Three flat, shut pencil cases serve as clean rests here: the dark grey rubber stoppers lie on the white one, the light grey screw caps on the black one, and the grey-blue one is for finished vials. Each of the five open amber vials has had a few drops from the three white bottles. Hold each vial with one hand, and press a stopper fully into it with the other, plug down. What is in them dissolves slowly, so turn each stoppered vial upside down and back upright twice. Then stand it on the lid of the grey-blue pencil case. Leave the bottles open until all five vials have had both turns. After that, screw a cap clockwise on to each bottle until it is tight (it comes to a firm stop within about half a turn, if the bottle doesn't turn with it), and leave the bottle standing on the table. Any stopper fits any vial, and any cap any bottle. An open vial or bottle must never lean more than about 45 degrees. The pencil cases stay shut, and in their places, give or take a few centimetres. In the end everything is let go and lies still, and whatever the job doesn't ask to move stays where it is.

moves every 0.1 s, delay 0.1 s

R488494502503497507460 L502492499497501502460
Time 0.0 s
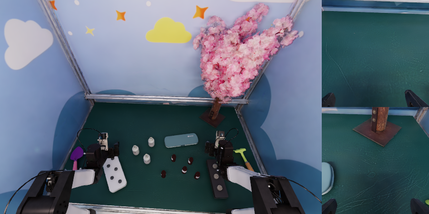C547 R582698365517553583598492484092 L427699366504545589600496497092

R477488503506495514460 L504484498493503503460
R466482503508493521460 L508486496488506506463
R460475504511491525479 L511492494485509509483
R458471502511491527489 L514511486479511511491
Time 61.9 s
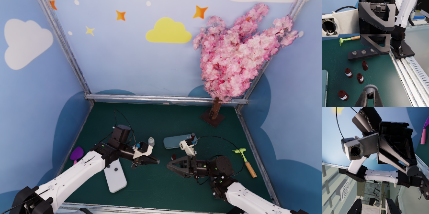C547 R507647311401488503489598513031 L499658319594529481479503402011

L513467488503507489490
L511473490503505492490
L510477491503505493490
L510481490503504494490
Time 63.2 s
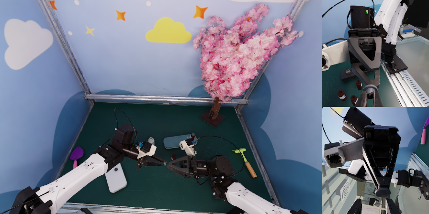C547 R507647311401488503489598513031 L505649314594518472471505405011

L500493499
L501497500
hold
hold
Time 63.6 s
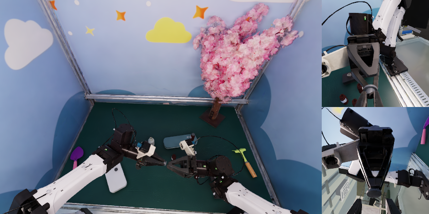C547 R507647311401488503489598513031 L505647313594516472470508405011

hold
hold
R497499500
R495498501499499500500
R493497503
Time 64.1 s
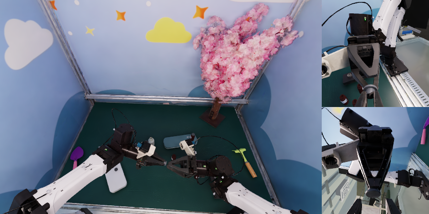C547 R507647312401488503489599513031 L505647313594516472470509405011

R492496503500498500500
R494495501
R497496500
R498496498
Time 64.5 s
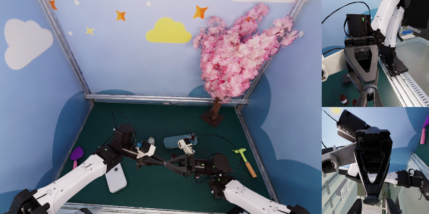C547 R506648313401489502489599512031 L505647313594516472470509405011

R498496498
R498496498
R499497499
R499498500
hold
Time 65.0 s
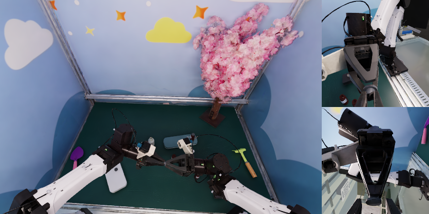C547 R505647312401489502489599512031 L505647313594516471470508405011

hold
hold
hold
R500500499500500500468
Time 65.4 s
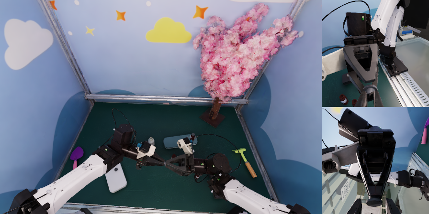C547 R505647313401488502489599512031 L505647313594516471470508405011

R500500499500500500468
R500500499500500500483
R500500500500500500483
R500500500500500500483
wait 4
L500500501499500501536
L500500501499500501536
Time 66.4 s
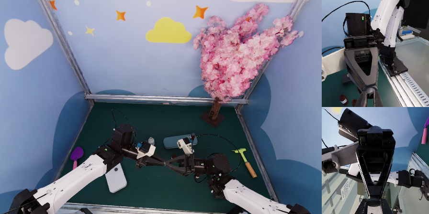C547 R505647312401488501489599512018 L505647313594516472470508405019

L500500501499500501526
hold
L500497501
L500497501
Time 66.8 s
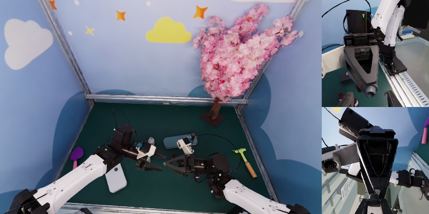C547 R505647312401488501489599512018 L505648313594517472470506405045

L500497501
R504501501499501500490 L486498505
R508501502 L472498510501500500500
R509502502498501499490 L465499510
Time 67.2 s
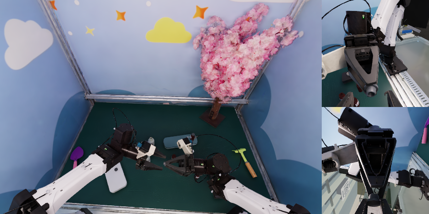C547 R505647312401488501489599512018 L502647315595518473472508404045

R505505512494503496490 L474515509500500505500
R498509522490505493490 L485532505498500509500
R496510522490505493490 L492531501497500508500
R493513527489506491490 L499535505499497509500
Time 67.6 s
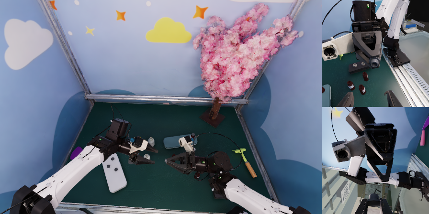C547 R506646316401490504490599510018 L497650320594523475473508404045

R492518531488508490490 L504536509501494509500
R491519537486510488490 L509545513501492511500
R494518529489508490490 L508538511500493509500
R495521528489509489490 L510536514501490509500
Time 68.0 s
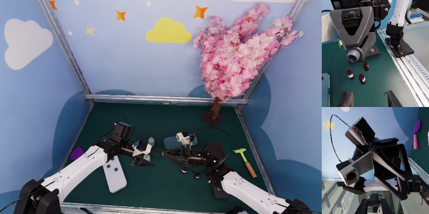C547 R503647324401498510498600500018 L498661322593532479476507403045

R495524530488509488490 L511537517502487508500
R494525534487510487490 L513542519502485509500
R494528536486510484490 L514544523502481508500
R495532536485511482490 L514542526503478506500
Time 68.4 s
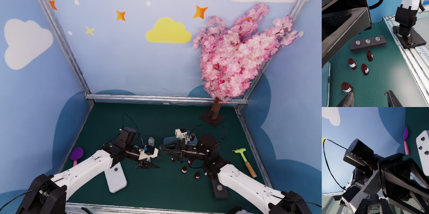C547 R500651334402510518508599488018 L502674325590542491486508401045

R498530529487509484490 L511531523503480503500
R501536527486509482490 L510525524504477500500
R502540526485509480490 L510521526505474498500
R503543528484509477490 L508519523505472495500
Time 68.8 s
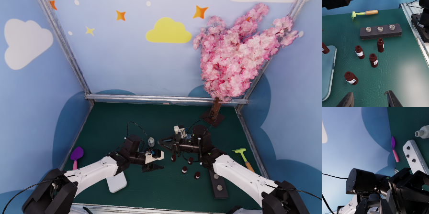C547 R499656342405523523518596477018 L505684329588547506502509400045

R506546526483509475490 L506514522504470491500
R510548519483507474490 L502503521505470487500
R514550514482506473490 L499494520505470484500
R517550509482505472490 L496486517505471480500
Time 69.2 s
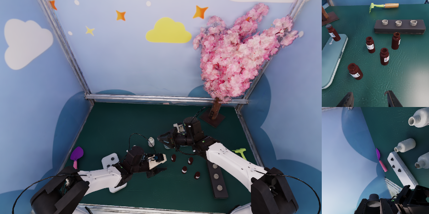C547 R498666352416547526536585461018 L507693331585543530529511405045

R520548505482504471490 L492482514504472478500
R524547500482503471490 L490486510503475478500
R526545496482502471490 L488489508503477478500
R529543491481501471490 L492503509503483481500
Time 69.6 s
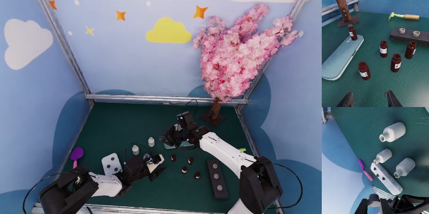C547 R501674356428566521550571450018 L506694333582533547548507412045

R530541488481499471490 L496514510503487485500
R527533486484499477490 L498507510504491487500
R529530482484498477490 L507500513506494489500
R532529480483497476490 L516494519507496489500
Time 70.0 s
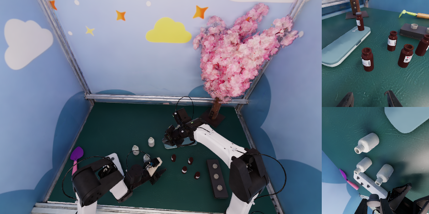C547 R506682355445583511564550441018 L505705335578529555558501418045

R533526480482496475490 L525498524506497491500
R534525478482496475490 L524502523504498493500
R532522476483496478490 L517500516502498494500
R532521474483496478490 L508497509501498495500
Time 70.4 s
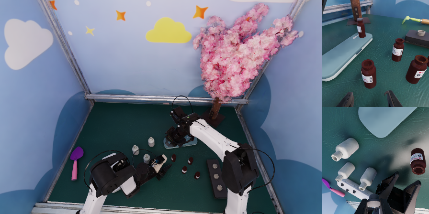C547 R510686354459591501572533439018 L513707341579523557558502419045

R531519475483495479490 L501496502501498496500
R528517477485496482490 L499496500500498497500
R523518478487497485490 L498496499500498497500
R519518479489498489490 L498496500500498497500
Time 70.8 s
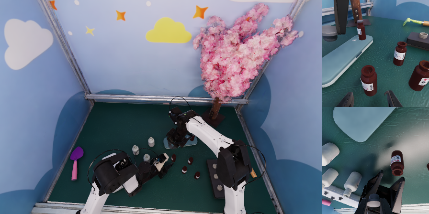C547 R516689351473596491578516439018 L515707343579522557558502419045

R515518482491498491490 L498496500500498497500
R513519483491498492490 L498497499500499497500
R512521482490499492490 L498498499
R511522481490499492490 L498500498
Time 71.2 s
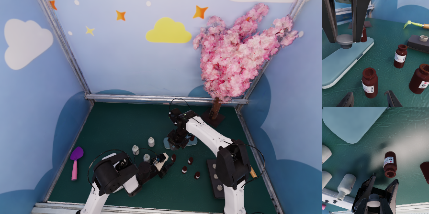C547 R517691350475596489579514440018 L515706343579519558559500420045

R510522481491499492490 L498502498
R510518483492499493490 L499502499
R509515485493499494490 L500502499
R510513487493499494490
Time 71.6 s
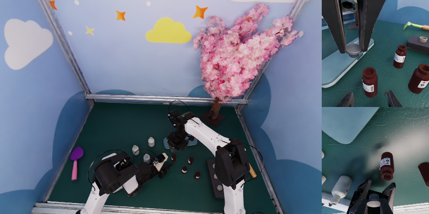C547 R517693349477596488579512440018 L515706343579519558560500420045

R510513486493500494490
R510513486492500494490
R510513486492500494490
R509511487493499494490
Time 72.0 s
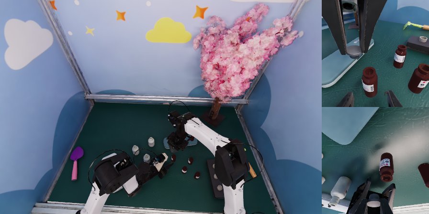C547 R517694349477597487579510440018 L515706342579519558559500420045

R508507489495500496490
R505502492497500497490
R502499496
R500497499
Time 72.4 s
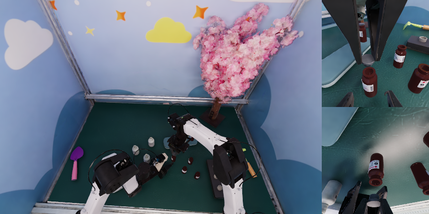C547 R519697346482596481580504440018 L515706342579519558559500420045

R499497501
R499497502
R499497502
R499497502
R499498502
R499497502
R499497502
R499498502
R499498502
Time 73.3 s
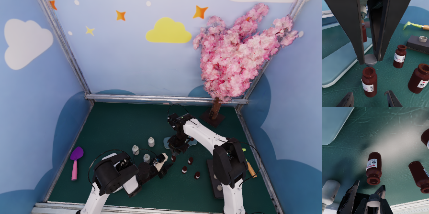C547 R519697345482596481580503440018 L515706342579519558559500420045

R499498502
R499498501
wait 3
R500504501499500500490 L504504505
R501507501 L508507508
